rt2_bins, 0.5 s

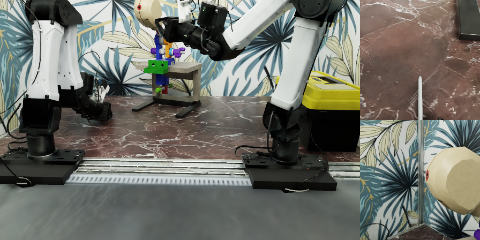R 282 21 350, 61 74 28, 77 -64 1, 31. L 383 249 12, 85 -20 -49, -23 -97 0, 29. Camera -658 -73 354, 95 4 -32, 4 -100 0

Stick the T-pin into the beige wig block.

0 128 128 128 128 128 128 175 128 128 158 128 127 128 255
